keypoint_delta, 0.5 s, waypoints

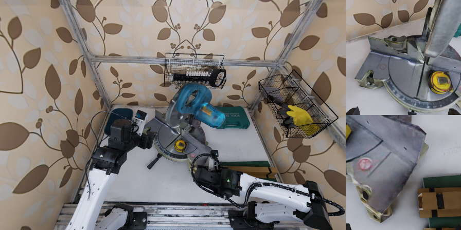R 199 749 292, 4 72 70, 100 0 -6, 95. L -107 566 388, 38 52 77, 90 -2 -43, 79. Camera 909, 1 76 65, 100 -2 0

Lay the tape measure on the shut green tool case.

R393493563527510504522510465 L522401491526501452568498487
